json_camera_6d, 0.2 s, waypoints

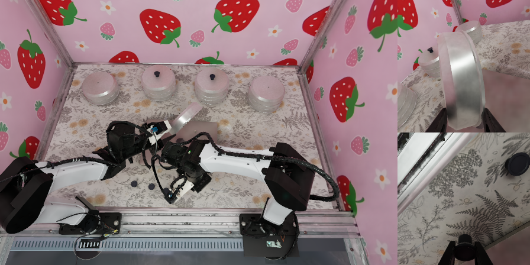R -20 177 852, -5 48 88, -71 -63 30, 23. L -104 -6 854, 75 -36 55, 49 86 -12, 42. Camera 891, 2 -50 -87
{"right": {"position": [-0.020, 0.177, 0.852], "rotation": [-0.701, 0.609, -0.371, -0.711, -0.635, 0.302], "gripper": 0.023}, "left": {"position": [-0.104, -0.006, 0.854], "rotation": [0.432, -0.359, -0.827, 0.494, 0.861, -0.116], "gripper": 0.042}}

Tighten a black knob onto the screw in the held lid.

{"right": {"position": [0.017, 0.132, 0.794], "rotation": [-0.642, 0.638, -0.425, -0.758, -0.610, 0.230], "gripper": 0.016}, "left": {"position": [-0.100, 0.004, 0.861], "rotation": [0.648, 0.041, -0.760, 0.274, 0.919, 0.284], "gripper": 0.030}}
